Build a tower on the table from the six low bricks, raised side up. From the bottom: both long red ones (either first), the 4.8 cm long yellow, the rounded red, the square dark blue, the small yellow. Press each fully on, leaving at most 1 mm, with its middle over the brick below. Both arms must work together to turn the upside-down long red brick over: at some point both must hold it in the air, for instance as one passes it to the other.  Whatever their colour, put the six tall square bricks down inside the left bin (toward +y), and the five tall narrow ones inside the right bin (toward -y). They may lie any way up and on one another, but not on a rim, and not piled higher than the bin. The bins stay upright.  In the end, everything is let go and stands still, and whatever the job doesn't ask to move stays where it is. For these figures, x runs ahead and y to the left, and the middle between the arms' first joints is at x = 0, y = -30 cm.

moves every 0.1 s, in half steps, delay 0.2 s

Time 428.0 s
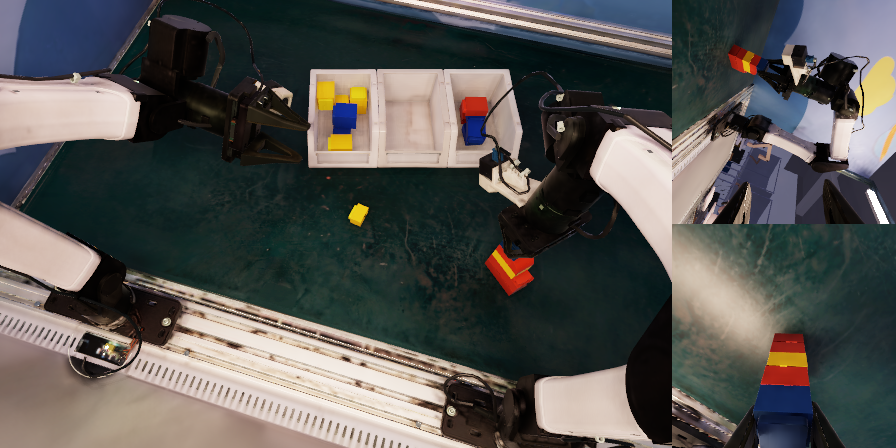C564 R562652313495600496587506549031 L484623340593514467526410535049

R501512494494502499490
R501512494494502499490
R501512494494502499490
R501512494496502500490
R501512494496502500490
R501512494496502500490
R500512496496502500490
R500512496496502500490
R501512494494502499490
R501512494496502500490
R500512496
R501506498497502501490 L502504501510502503500
R499500502502500501490 L505508499518502505500
L509512500531504511500
L515512502543506513500
L518514501550510517500
L515522497553512521500
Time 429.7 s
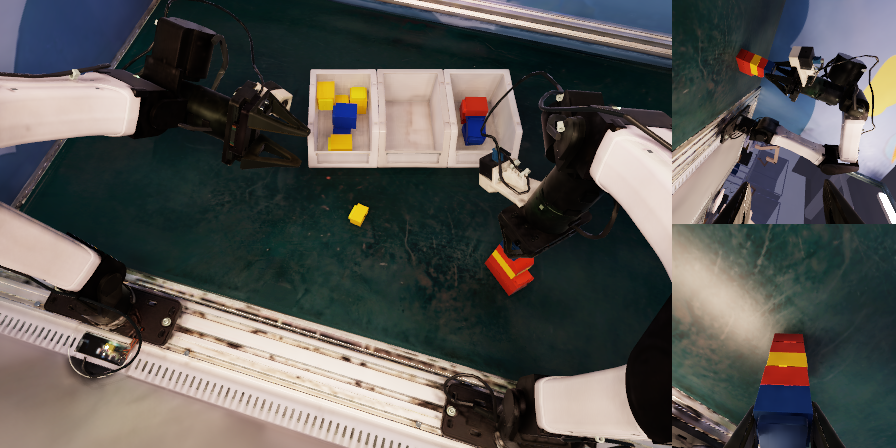C564 R562652313495600496587506549031 L485625340592521467530408525049

L513526498552514523500
L512530500551514524500
L511532501551516524500
L512530502553518524500
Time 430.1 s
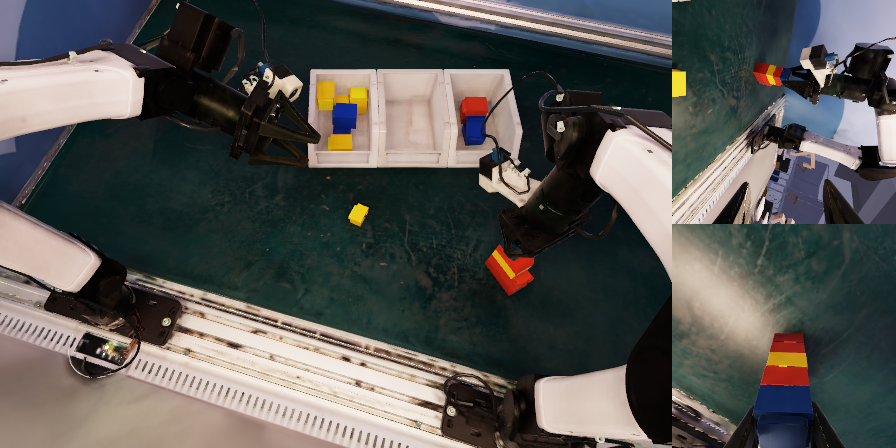C564 R562652313495600496587506549031 L488626339588537469538408499049

L513526505553520524500
L515524506553522524500
L514522508552524523500
L514522508551526524500
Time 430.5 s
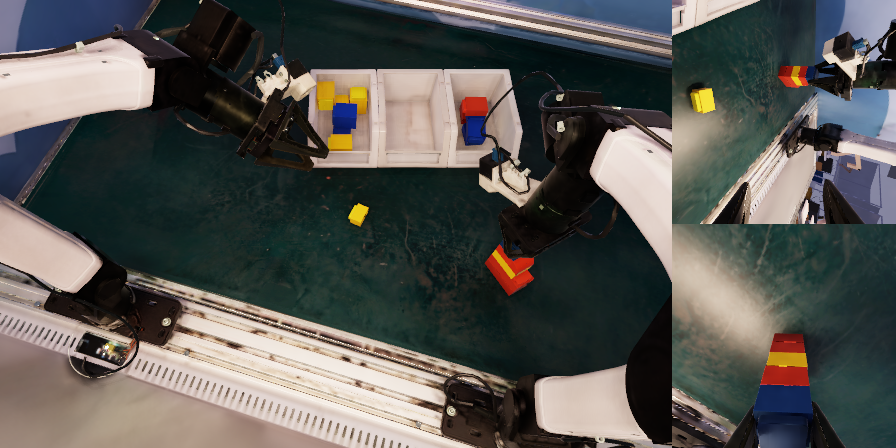C564 R562652313495600496587506549031 L490630338580552471546415473049

L514522508548526525500
L514522508548528525500
L512522507546530524500
L511522509545532526500
